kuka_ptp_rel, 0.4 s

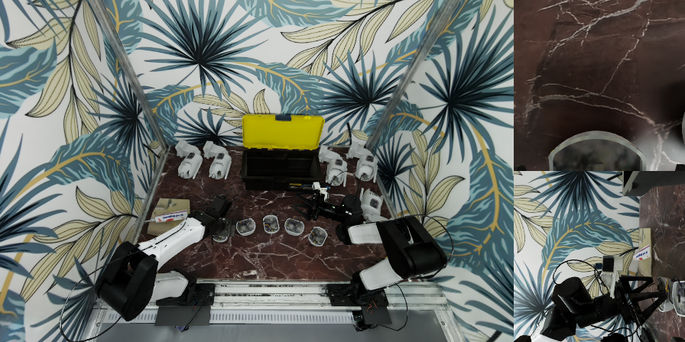R joints 11 88 20 69 -58 91, 289 -100 175, 35 94 -1, -1 0 -100, 79. L joints -29 73 36 -32 -8 -20, 240 200 49, 38 -5 -93, -13 -99 1, 85. Camera -125 58 884, 62 0 -79, 0 -100 0

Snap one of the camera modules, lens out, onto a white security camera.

R: GRIP(79.6)
L: PTP_REL {A1 0.16, A2 1.24, A3 -0.99, A4 1.81, A5 -0.08, A6 0.01}
L: GRIP(85.4)
